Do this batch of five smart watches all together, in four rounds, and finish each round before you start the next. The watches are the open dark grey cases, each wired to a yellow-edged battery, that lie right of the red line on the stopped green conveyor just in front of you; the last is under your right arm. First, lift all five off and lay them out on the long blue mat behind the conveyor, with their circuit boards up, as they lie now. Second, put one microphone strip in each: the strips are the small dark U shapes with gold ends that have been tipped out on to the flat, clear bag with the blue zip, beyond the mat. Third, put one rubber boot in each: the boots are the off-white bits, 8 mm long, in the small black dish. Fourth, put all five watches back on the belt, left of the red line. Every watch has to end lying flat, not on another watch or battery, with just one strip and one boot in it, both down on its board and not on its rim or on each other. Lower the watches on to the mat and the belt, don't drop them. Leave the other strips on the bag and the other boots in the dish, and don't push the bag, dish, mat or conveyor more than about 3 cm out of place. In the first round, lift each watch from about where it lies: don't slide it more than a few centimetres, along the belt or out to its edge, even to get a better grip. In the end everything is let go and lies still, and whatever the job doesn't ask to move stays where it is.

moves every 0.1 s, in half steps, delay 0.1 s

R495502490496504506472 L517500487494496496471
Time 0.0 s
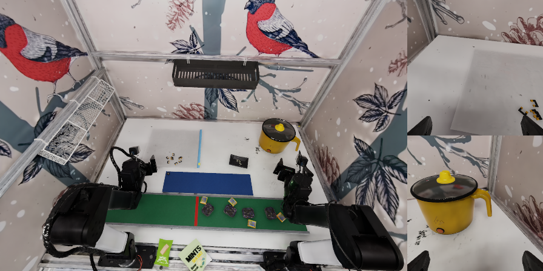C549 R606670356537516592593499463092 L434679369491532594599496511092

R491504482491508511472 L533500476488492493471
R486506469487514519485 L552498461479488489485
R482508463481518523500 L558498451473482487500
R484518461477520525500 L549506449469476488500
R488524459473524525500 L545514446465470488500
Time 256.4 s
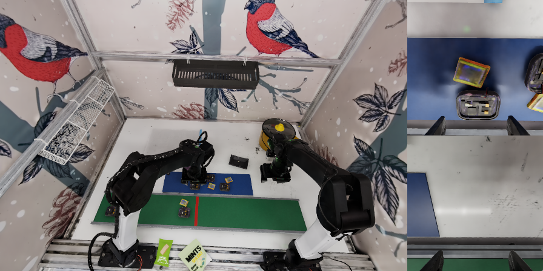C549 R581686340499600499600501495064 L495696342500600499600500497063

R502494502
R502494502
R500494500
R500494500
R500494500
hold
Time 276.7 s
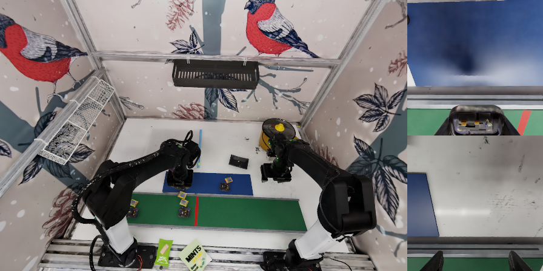C549 R581685341499600500600501496064 L480688334498600497600502494049

L445486477506500496490
L449486481506500496490
L443490477506502496490
L424494466
L445490475504500496490
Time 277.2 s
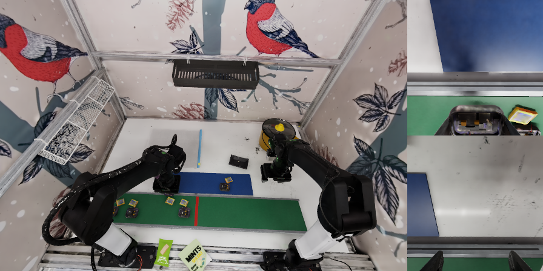C549 R581685341499600500600501496064 L467688327499600497600501496049

L449490477506502496490
L445496473
L434500465
L451496475
L465504484
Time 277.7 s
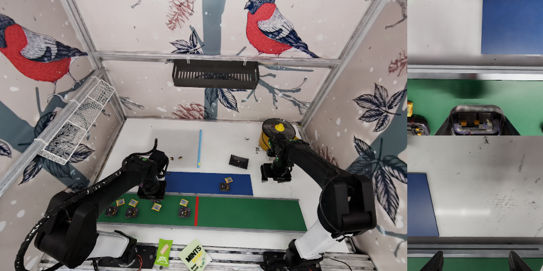C549 R581685341499600500600501496064 L453688321500600499600500497049

L473516485
L475520485
L484514493
L492510502508500498490
L498510506508500498490
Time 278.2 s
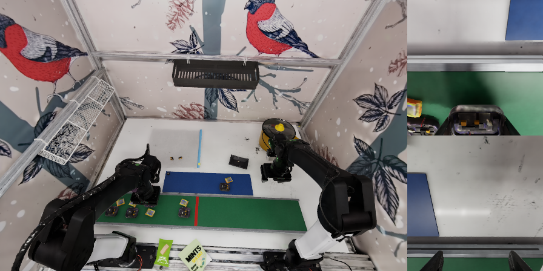C549 R581685341499600500600501496064 L449692317499600496600501495049

L500512506508500498490
L498512506506500498490
L498514506
L498514506
L498510504
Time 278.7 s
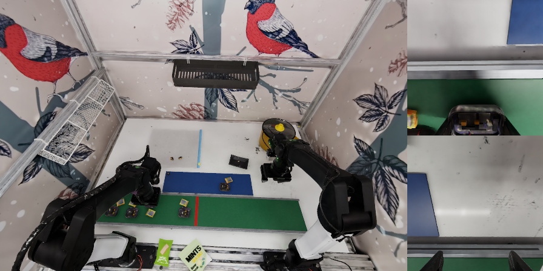C549 R581685341499600500600501496064 L449695318499600498600500494049

L498506502
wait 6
L498500502
L498496502
L498496502502498500515
L498496502502498500515
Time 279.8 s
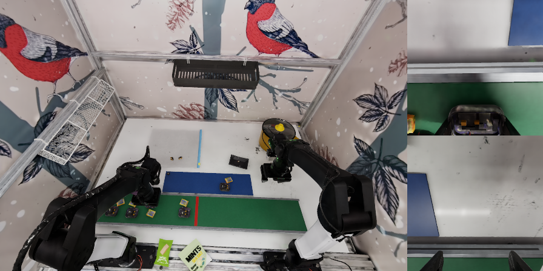C549 R581685341499600500600501496064 L449696318500600498600500494052

L498496502502498500512
hold
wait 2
L500484500
L500472500
L502462502
